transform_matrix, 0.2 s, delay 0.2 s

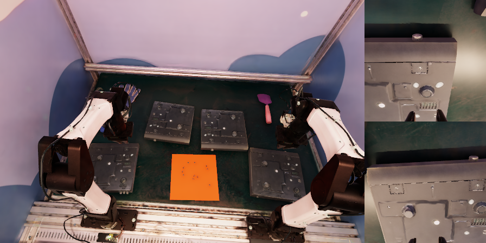R 286 -340 142, -1 1 -100, -12 -99 0, 19. L 276 292 118, -5 0 -100, 8 -100 0, 19. Camera -92 43 851, 55 2 -84, 6 -100 2
right matrix: 0.992 -0.123 -0.006 0.286 -0.123 -0.992 0.006 -0.340 -0.007 -0.005 -1.000 0.142; gripper: 0.019
left matrix: 0.996 0.076 -0.052 0.276 0.076 -0.997 -0.004 0.292 -0.052 0.000 -0.999 0.118; gripper: 0.019

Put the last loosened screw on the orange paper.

right matrix: 0.992 -0.123 -0.008 0.286 -0.123 -0.992 0.006 -0.340 -0.009 -0.005 -1.000 0.142; gripper: 0.020
left matrix: 0.996 0.092 -0.018 0.281 0.092 -0.996 -0.006 0.320 -0.018 0.004 -1.000 0.137; gripper: 0.020
